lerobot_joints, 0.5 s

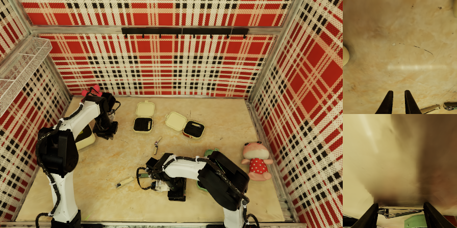R joints 55 107 64 -63 10 -28, 161 -115 14, -3 -33 -94, 99 -10 0, 63. L joints -11 119 102 -73 0 -9, 394 236 90, -1 1 -100, -3 -100 -1, 15. Camera -121 -60 883, 64 0 -76, 0 -100 1
{"right_j1.pos": 55.5, "right_j2.pos": 107.2, "right_j3.pos": 63.6, "right_j4.pos": -63.1, "right_j5.pos": 10.0, "right_j6.pos": -27.9, "right_grip.pos": 71, "left_j1.pos": -11.4, "left_j2.pos": 119.4, "left_j3.pos": 102.2, "left_j4.pos": -72.5, "left_j5.pos": -0.2, "left_j6.pos": -9.1, "left_grip.pos": 17}

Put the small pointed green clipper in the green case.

{"right_j1.pos": 55.4, "right_j2.pos": 107.7, "right_j3.pos": 63.8, "right_j4.pos": -65.7, "right_j5.pos": 11.6, "right_j6.pos": -27.9, "right_grip.pos": 86, "left_j1.pos": -11.4, "left_j2.pos": 119.4, "left_j3.pos": 102.2, "left_j4.pos": -72.5, "left_j5.pos": -0.2, "left_j6.pos": -9.1, "left_grip.pos": 16}
